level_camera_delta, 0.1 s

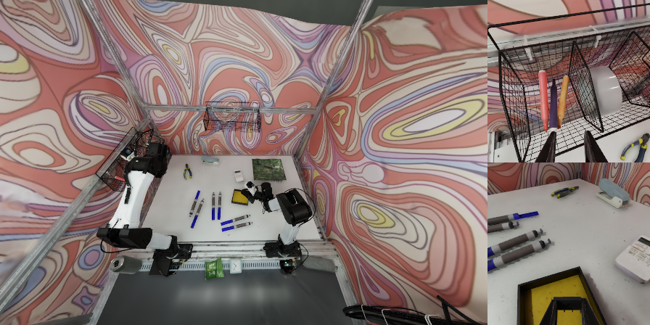R 21 839 465, -84 33 43, 46 2 89, 24. L -496 542 417, -84 45 29, 31 -3 95, 25. Camera 921, 2 75 66, 100 -3 0

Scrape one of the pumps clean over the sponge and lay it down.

R501499502501502500476 L561529508489535495501
